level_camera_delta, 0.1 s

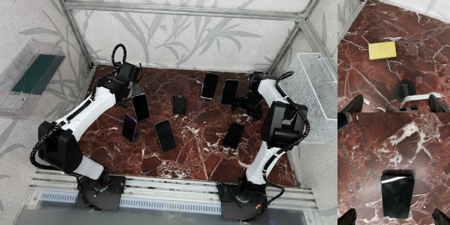R 379 801 508, -3 100 -2, 88 2 -47, 90. L -189 673 561, -19 73 65, 95 -2 31, 82. Camera 898, 1 84 55, 100 -1 0

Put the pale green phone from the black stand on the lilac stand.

R497508485488501503501 L500500500500500500499
